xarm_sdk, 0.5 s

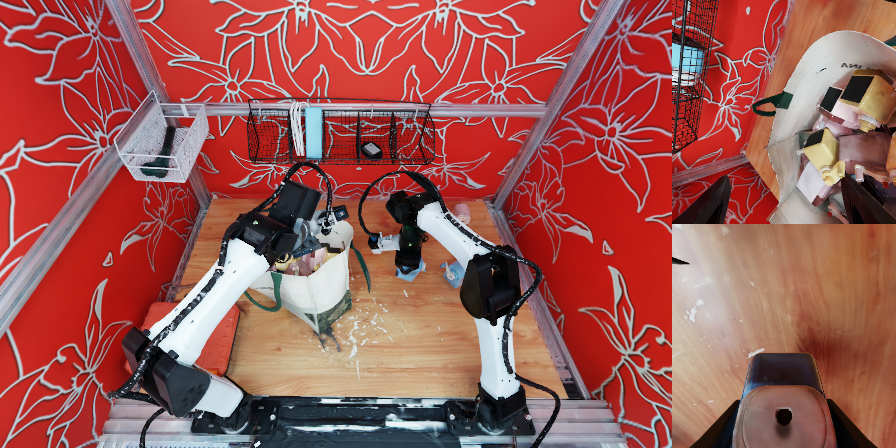R 383 -143 107, -1 -5 -100, 97 -22 0, 57. L 356 146 309, 73 -6 -68, -66 -35 -67, 78. Camera -135 67 880, 65 0 -76, 0 -100 0
right.set_servo_cartesian([383.4, -143.0, 106.5, 180.0, 2.9, 77.0])
right.set_gripper_position(525)
left.set_servo_cartesian([355.9, 145.8, 308.6, -135.8, -17.1, -78.0])
left.set_gripper_position(724)

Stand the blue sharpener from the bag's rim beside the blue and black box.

right.set_servo_cartesian([382.7, -155.5, 74.0, 180.7, 10.6, 84.1])
right.set_gripper_position(155)
left.set_servo_cartesian([367.6, 178.8, 238.8, -152.8, -19.4, -54.4])
left.set_gripper_position(716)
